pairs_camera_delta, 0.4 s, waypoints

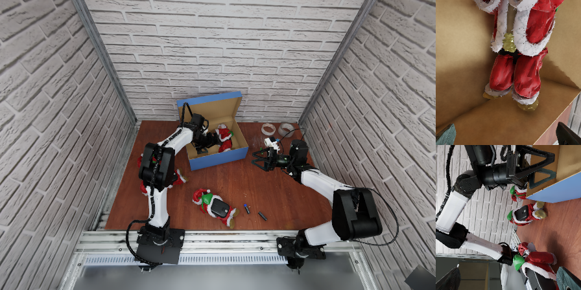R 168 62 796, -98 -8 17, 12 45 89, 92. L -24 10 957, 55 32 77, 81 -44 -39, 93. Camera 886, 4 -61 -79

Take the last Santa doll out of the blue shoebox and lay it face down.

R: position x=+10 y=-17 z=-7 rotation rx=-0.4 ry=-4.7 rz=+5.5 grip=+1 | L: position x=+18 y=-15 z=+20 rotation rx=+7.5 ry=+3.2 rz=+1.1 grip=+1
